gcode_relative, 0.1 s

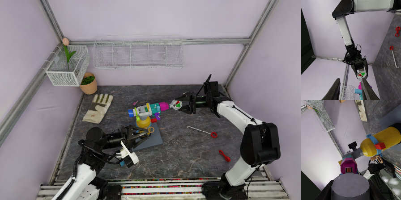R 364 -87 262, 6 98 -19, -42 -15 -89, 53. L 164 80 327, 15 -98 9, -9 -10 -99, 32. Camera -110 67 878, 63 -2 -77, -2 -100 0

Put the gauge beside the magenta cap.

T1 G91 G1 X0.0 Y0.0 Z0.0 A-0.1 B-0.1 C-0.2 S12.4
T2 G91 G1 X0.0 Y0.0 Z0.0 A0.0 B0.0 C0.0 S32.1
